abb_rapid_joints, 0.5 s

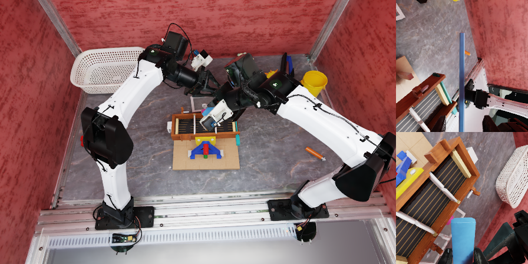R joints 41 86 87 -51 -11 -94, 278 -19 253, 35 55 -76, 52 56 64, 18. L joints -28 113 112 -59 53 -23, 340 -32 257, -12 -85 -52, -28 -47 83, 35. Camera -133 34 831, 49 0 -87, -5 -100 -2
T_ROB_R: MoveAbsJ [40.8,85.6,86.5,-50.7,-11.3,-94.0], vmax, fine, tool0;
T_ROB_R: g_MoveTo 18.2;
T_ROB_L: MoveAbsJ [-27.8,113.1,111.9,-58.6,53.3,-23.1], vmax, fine, tool0;
T_ROB_L: g_MoveTo 34.9;

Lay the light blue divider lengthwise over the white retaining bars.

T_ROB_R: MoveAbsJ [40.8,85.6,86.5,-50.7,-11.2,-94.0], vmax, fine, tool0;
T_ROB_R: g_MoveTo 0.0;
T_ROB_L: MoveAbsJ [-29.6,112.7,108.4,-52.2,51.2,-26.7], vmax, fine, tool0;
T_ROB_L: g_MoveTo 35.6;
